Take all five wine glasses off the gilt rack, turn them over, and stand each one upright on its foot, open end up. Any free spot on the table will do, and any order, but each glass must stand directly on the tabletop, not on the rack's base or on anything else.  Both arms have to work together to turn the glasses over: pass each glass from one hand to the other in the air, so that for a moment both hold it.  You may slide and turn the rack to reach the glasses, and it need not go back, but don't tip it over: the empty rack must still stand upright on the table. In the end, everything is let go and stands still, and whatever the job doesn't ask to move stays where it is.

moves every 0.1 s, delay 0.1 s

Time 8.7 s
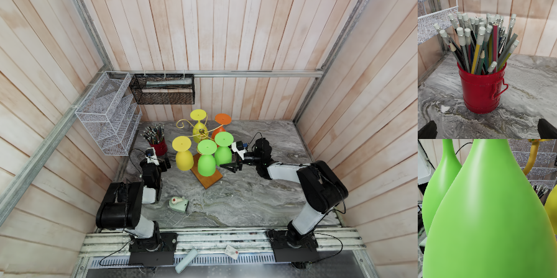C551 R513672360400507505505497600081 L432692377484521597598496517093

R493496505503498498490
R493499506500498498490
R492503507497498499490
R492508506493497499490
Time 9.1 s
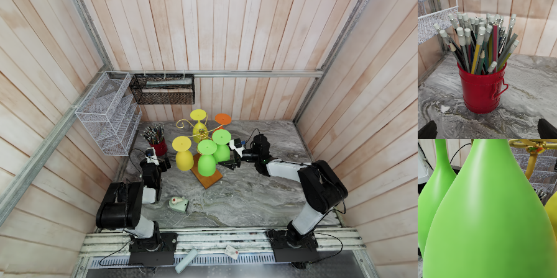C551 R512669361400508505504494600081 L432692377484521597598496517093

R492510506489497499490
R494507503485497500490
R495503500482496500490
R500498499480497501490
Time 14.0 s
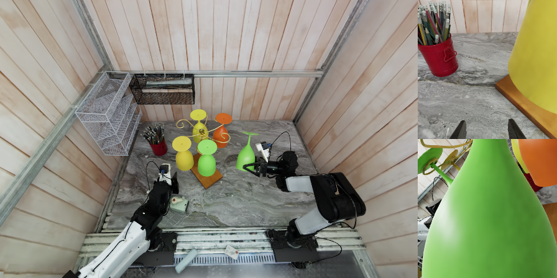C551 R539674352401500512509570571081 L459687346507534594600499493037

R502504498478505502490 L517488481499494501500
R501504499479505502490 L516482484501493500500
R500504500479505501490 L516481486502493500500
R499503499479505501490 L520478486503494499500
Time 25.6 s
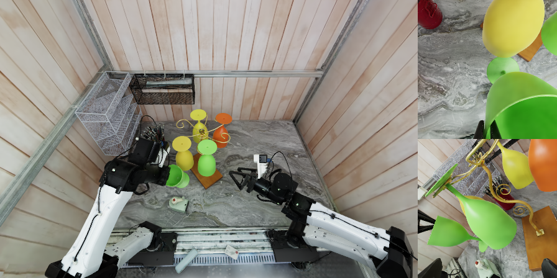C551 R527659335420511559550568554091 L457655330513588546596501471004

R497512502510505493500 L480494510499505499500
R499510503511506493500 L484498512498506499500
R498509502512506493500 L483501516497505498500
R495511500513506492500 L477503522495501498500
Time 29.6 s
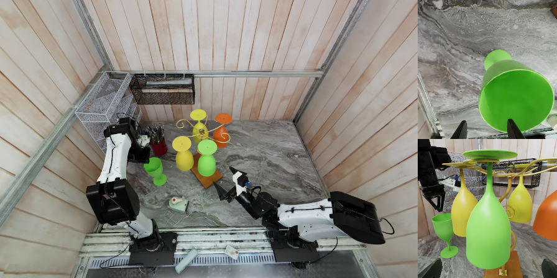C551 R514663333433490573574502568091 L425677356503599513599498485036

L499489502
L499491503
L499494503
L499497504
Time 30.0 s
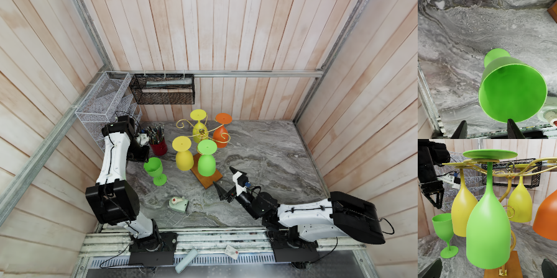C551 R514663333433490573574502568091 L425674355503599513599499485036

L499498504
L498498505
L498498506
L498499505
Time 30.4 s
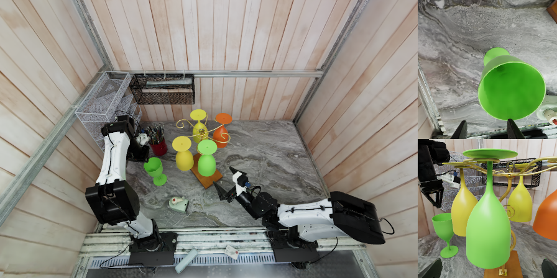C551 R514663333433490573574502568091 L425673355503599513599499485036

L499502504
L499503502
L500502501
hold
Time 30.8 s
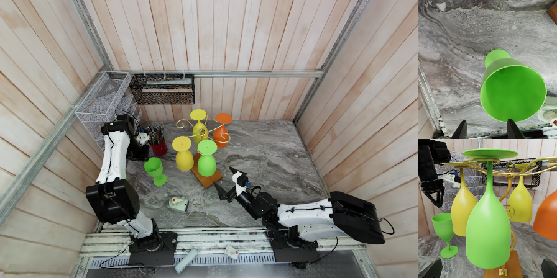C551 R514663333433490573574502568091 L425673356503599513599499485036

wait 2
R492504506499502501500
R483507512498504501500
R473510521498506502500
R468503528498507505500
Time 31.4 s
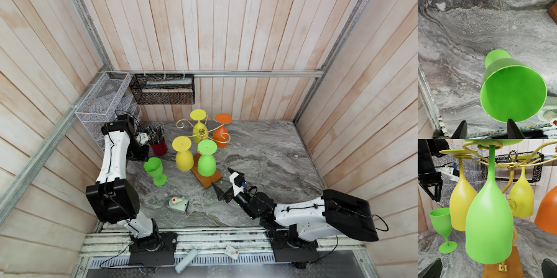C551 R511668335433494574575501567091 L425673356503599513599498485036

R477493522500505507500
R483489522501504507500
R485487523501502507500
R482489524501501506500
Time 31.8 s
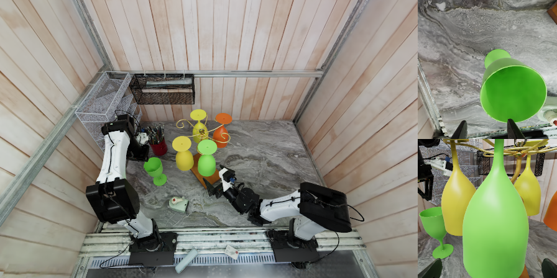C551 R504670341437495578578503563091 L425673356503599513599498485036

R482492521501500504500
R483493514501499503500
R485494511501498503500
R486495510501498502500
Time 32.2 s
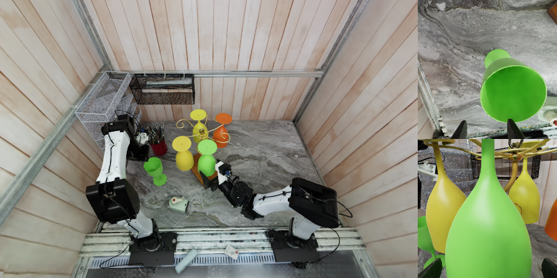C551 R500669348439493579579505561091 L425673356503599513599498485036

R487497510
R489497507
R491498504
R493498502
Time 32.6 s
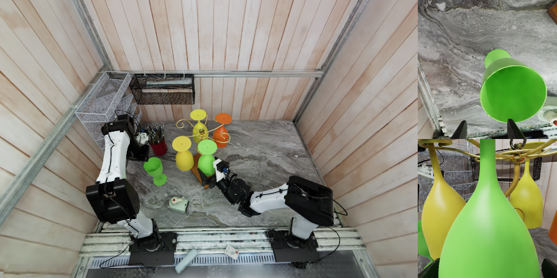C551 R498669350439492579579505561091 L425673356503599513599498485036

R493498502
R493498502
R493498502
R495499502500499501493
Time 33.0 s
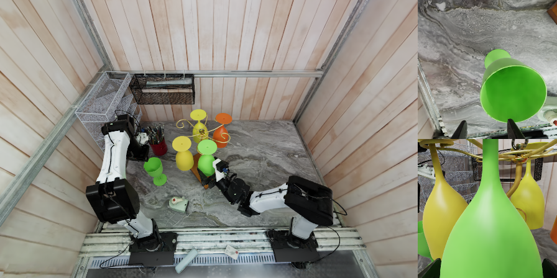C551 R497668350439492579579505562091 L425673356503599513599498485036

R497500501500499500493
R499500500500500500486
R499500500500500500486
R499500500500500500486
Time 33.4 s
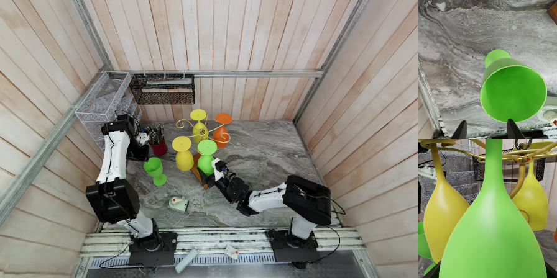C551 R497668351438492578578505562079 L425673356503599513599498485036

R500500500500500500487
R500500500500500500493
R500500499500500500493
R501495500500500500493
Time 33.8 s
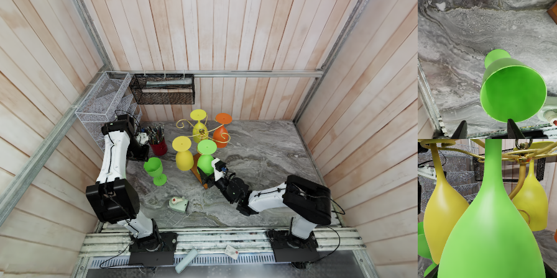C551 R496668351438492578578505562077 L425673356503599513599498485036

R502490500501500499490
R503489495
R505488490
R504487486502500499490
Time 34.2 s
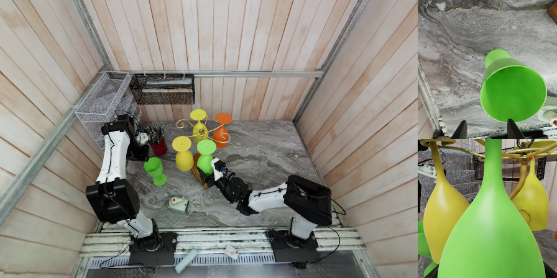C551 R496668351438493578578505562077 L425673356503599513599498485036

R505488485
R501491483
R500494485502502498490
R498495488503502497490
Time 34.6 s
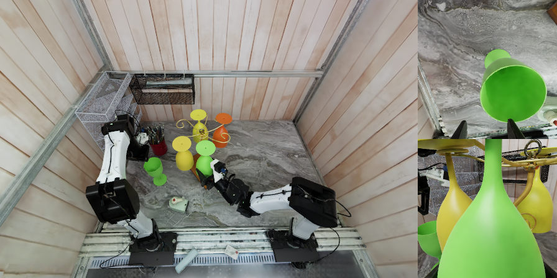C551 R495666347436493577577505564077 L425673356503599513599499485036

R496494491503502498490
R494493496503503499490
R491492499503503499490
R489494502503502499490
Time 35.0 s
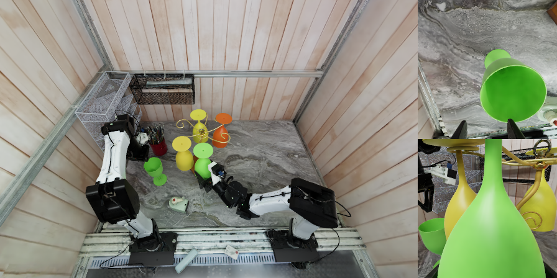C551 R493666345437494577577503563077 L425673356503599513599499485036

R489496504503501498490
R491497507503500497490
R492498510503500497490
R496498513503500496490
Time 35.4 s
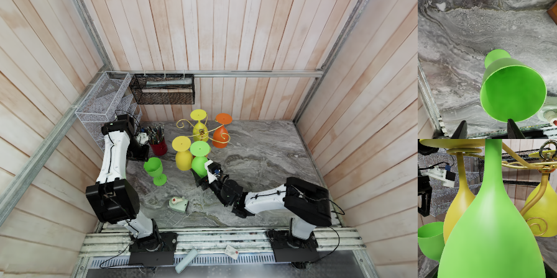C551 R490665347439493579579502562077 L425673356503599513599499485036

R498500514504499496490
R502500515504498497490
R504501517505498499490
R507498517506498501490
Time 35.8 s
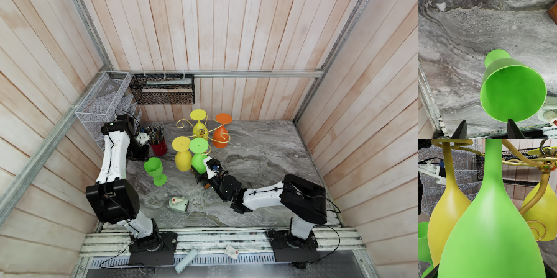C551 R490667353439494579579499562077 L425673356503599513599499485036

R508495516507498502490
R512490513506498503490
R515488510506498504490
R519489503504498503490
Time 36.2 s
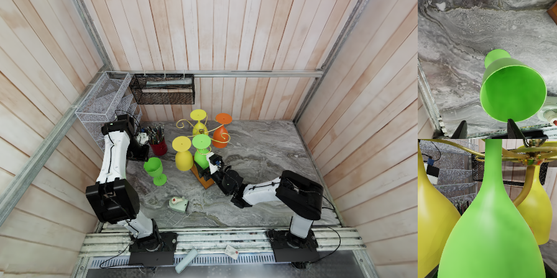C551 R493668359438492578579498562077 L425673356503599513599499485036

R523491498503498502490
R525489490503498502490
R526485485503498503490
R523485478502499503490
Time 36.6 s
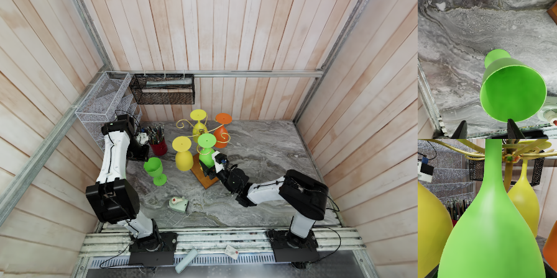C551 R499669360437492578578497563077 L425673356503599513599499485036

R521486473502499504490
R517486471501500504490
R512489470501500503490
R509490474501501503490
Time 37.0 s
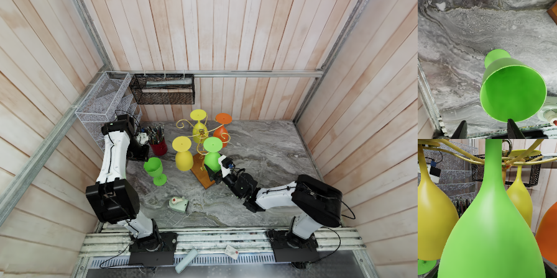C551 R504667354436492576577498564077 L425673356503599513599499485036

R510493483501502502490
R511495487501503502490
R512494488501503502490
R511493487501503502490
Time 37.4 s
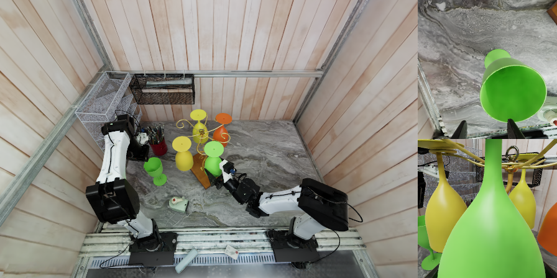C551 R505667348435492576576498565077 L425673356503599513599499485036

R511491487501502502490
R511492488501502502490
R511495488
R510497489
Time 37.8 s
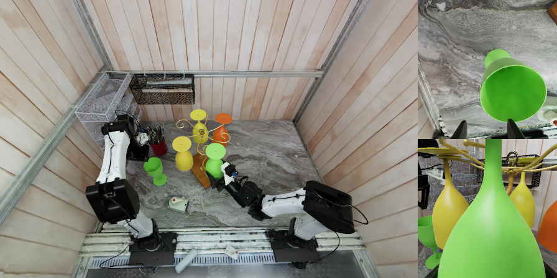C551 R506665345435491576576499565077 L425673356503599513599499485036

R508497492
R508496495
R507495496
R507495496
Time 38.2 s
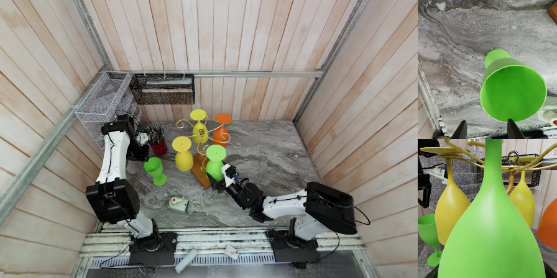C551 R506666343436491576576499565077 L425673356503599513599499485036

R507495496
R506496497
R504497498
R502499499
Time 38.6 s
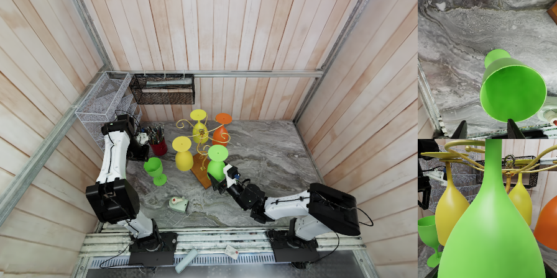C551 R508665343437490577577500564077 L425673356503599513599499485036

hold
hold
R500498500
hold
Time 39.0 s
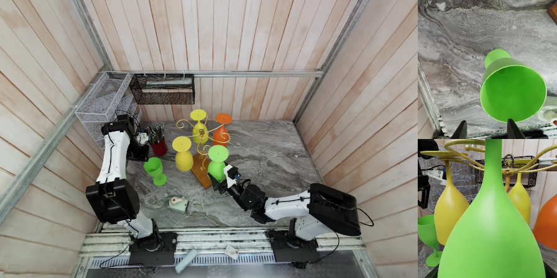C551 R508665342437491577577499563077 L425673356503599513599499485036

hold
hold
hold
hold
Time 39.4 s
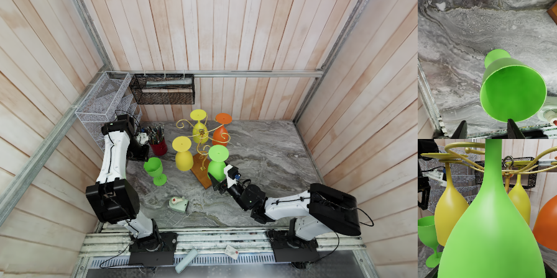C551 R508664342437490577577499563077 L425673356503599513599499485036

hold
R500495493499500504490 L504497502501498498500
R501491486498500508490 L508494503503496495500
R504482475497500514490 L516486505506492490500
R507476470495501519490 L522480507509489485500
R508480479495502517490 L520481507509490487500
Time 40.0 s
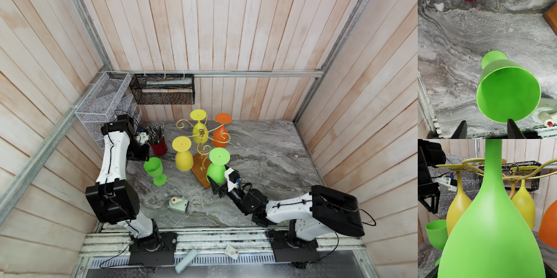C551 R507662338436487576576503565077 L426673356506599514599496488036

R509478480493502520490 L523475508510489484500
R510477479491503521490 L526471510510488482500
R509472473490501525490 L531464512511486479500
R509467474489501527490 L533459512511486477500
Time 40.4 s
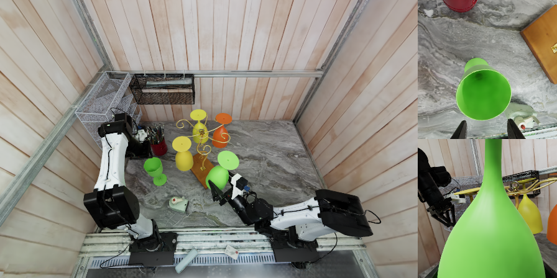C551 R509654327439478576573522565077 L432666357518596523598482500036

R508464482489502527490 L535456510510486475500
R505460486488502528490 L535455509509486474500
R503458493488501528490 L536453506508487473500
R500460497488500528490 L536451505507487472500
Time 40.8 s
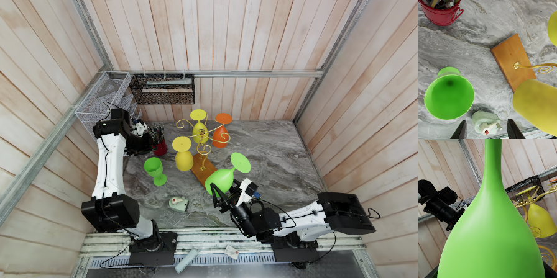C551 R510643319445470578563546562077 L441655359533587536591461511036

R496464503488500526490 L536448503506488471500
R492467506489499525490 L536446501505489471500
R486472511490499523490 L537444498503491470500
R482475516490498522490 L538442496502493470500
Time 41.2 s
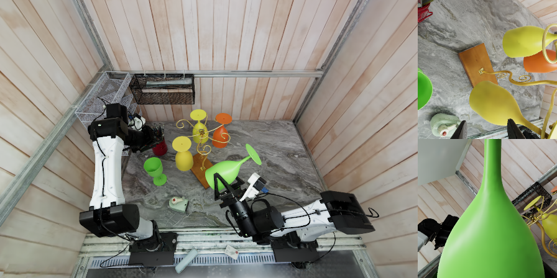C551 R511629319456463582545570556077 L450642360547575546577439520036

R480479521492499520490 L535444493500494471500
R480482524493500519490 L533447491499496472500
R480489521494499514490 L527456490499497476500
R479490523494499513490 L527457489498498477500
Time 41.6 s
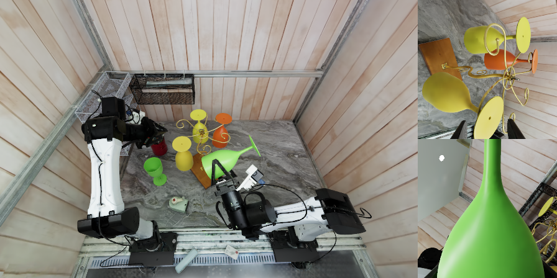C551 R508620324466460585527582550077 L458629358559563550560424524036

R479488526495499513490 L527455488498499477500
R477489526495500512490 L525455490500500479500
R474491528495499511490 L524454489500500479500
R472492531495499511490 L524452488500500478500
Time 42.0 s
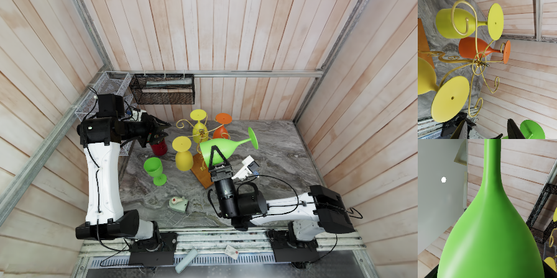C551 R506614331475458587509589545077 L465618354569552550542414530036

R473493531495499509490 L523454490501501480500
R473494531495499508490 L521455490502501480500
R473497529495499506490 L519458491502501482500
R474498527495499505490 L517461493502501484500
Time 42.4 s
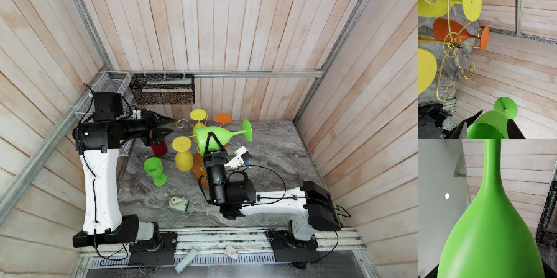C551 R501607340485458589492591541077 L471607350577539551524409534036

R476502525496499503490 L515467495502502486500
R478505520496499500490 L512473499503502489500
R479506518497499499490 L510476500503502491500
R480506516497499498490 L509479500503502492500
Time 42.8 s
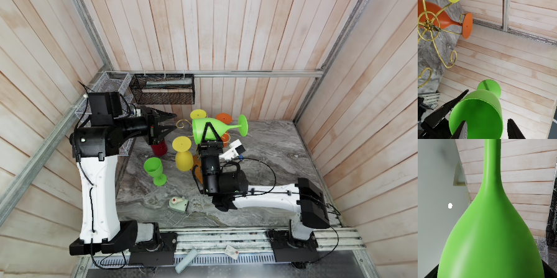C551 R499604345489459591482590539077 L475600347581531551513407535036

R481506516497499497490 L508481500503502493500
R481506515497499496490 L507481499504502493500
R481506515497499496490 L507482499504502494500
R481506515498500497490 L508482499504502494500
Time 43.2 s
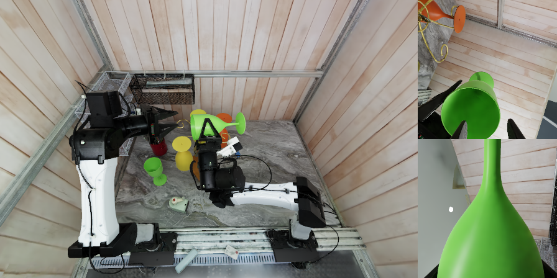C551 R497603348491460591477590537077 L476597346582526551507407537036

R482508514498500496490 L507484500504502495500
R483510512498500494490 L505487501505502496500
R484511510498500493490 L503489503505502498500
R485509509499500493490 L503491503505502499500
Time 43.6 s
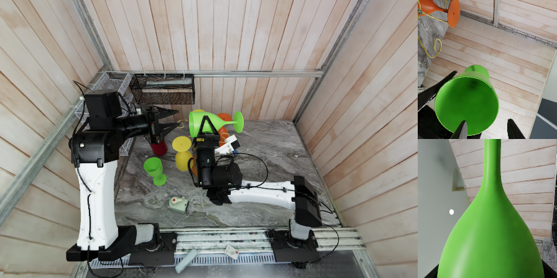C551 R496602350492461592475590536077 L477595345583523551503407537036

R486509508499500493490 L503491503505502499500
R486509508499500493490 L503491503505502499500
R486509508499500493490 L503492503504502499500
R487508507499499494490 L502494503503502499500
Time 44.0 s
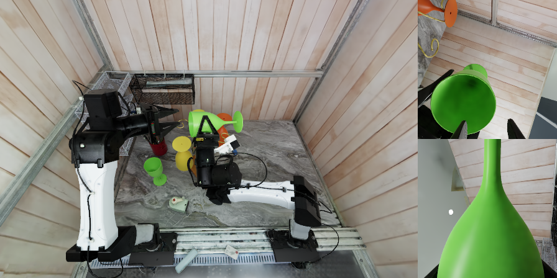C551 R495603350492461592476590536077 L478593345583521551503406535036

R490506504499499495490 L501496502
R494502501 L501498501
R497498500
R499498499
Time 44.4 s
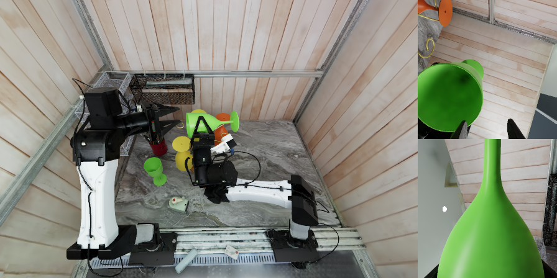C551 R493605352490464593481592534077 L478592346584520550503406533036

R500498499
hold
hold
hold
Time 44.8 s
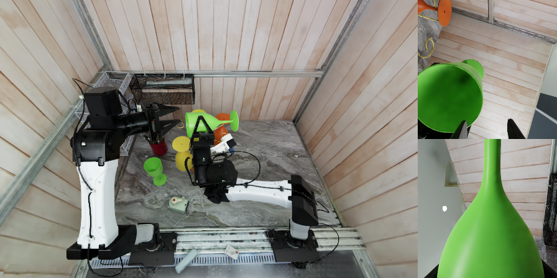C551 R493605352490464593481592534077 L478592346584520550503406533036

hold
L503505505499503500500
L505509511498505499500
L510510514498505499500
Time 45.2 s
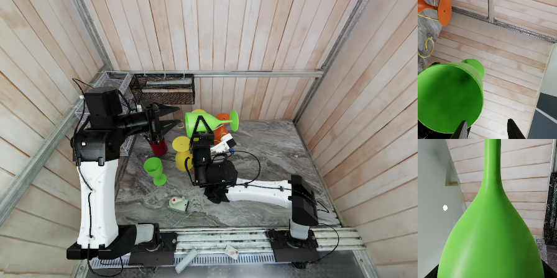C551 R492605352489463592481592534077 L479592346585520549503406533036

L513511514498504500500
L513509512
L510507511
L505507512
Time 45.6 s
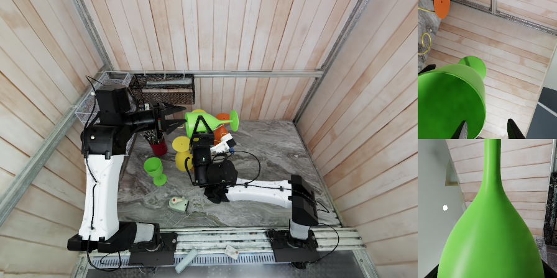C551 R492605352489463592481592534077 L483594348588519543504406534036

L504509513499497501500
L504509514499497501500
L505510514498497501500
L505509514498497501500
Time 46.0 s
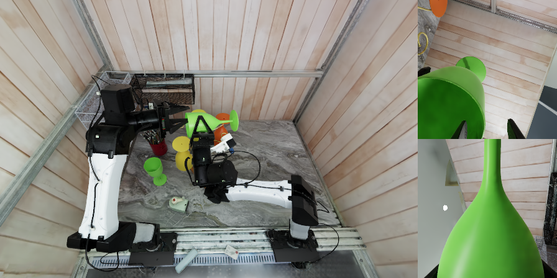C551 R492605352489463592481592534077 L486594349589519542504406533036

L502508513498496501500
L500508512498496501500
L498509511498496501495
L498509510498497501495
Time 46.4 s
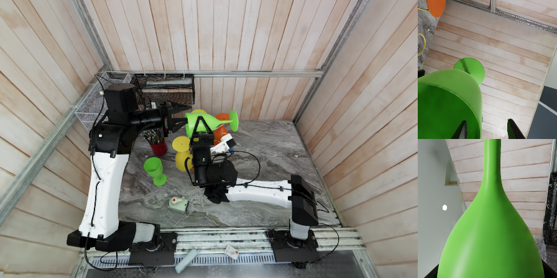C551 R492605352489463592481592534077 L487594350589519543504406533035

L498508509498497501490
L498507508499497501490
L499506507499498501490
L499505505499498501490
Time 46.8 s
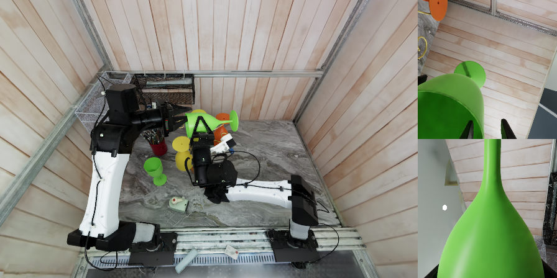C551 R492605352489463592481592534077 L487596352588519544504406534023

L499502503500499500490
L500501501500500500492
L500500500500500500494
L500499499500500500495
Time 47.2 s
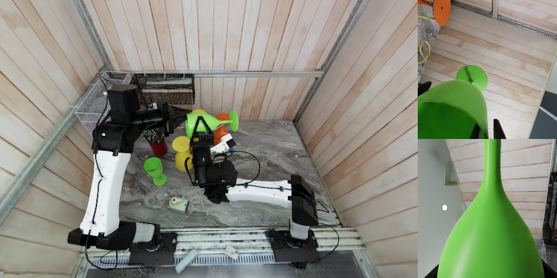C551 R492605352489463592481592535077 L487597353587520545504406535009

L500498499500500500495
L499498499501500500495
L499498499
L500498499503501501500
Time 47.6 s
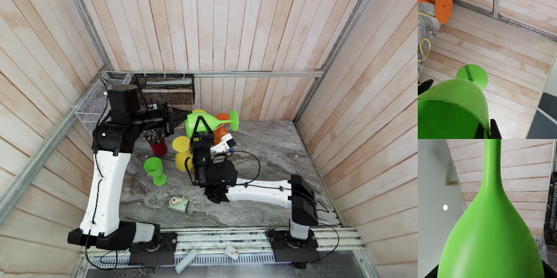C551 R492605352489463592481592535077 L487597353587520545503407537004

L500498499503501501505
L500498499503501501500
L500498499503501501500
L500498499503501501500
L500498499503501501500
L500498499503501501500
L500498499503501501500
L501498499503501501500
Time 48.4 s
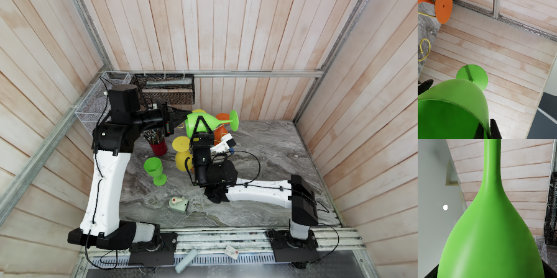C551 R492605352489463592481592535077 L487597353587521545503407537004

hold
hold
hold
R501500500500500500515
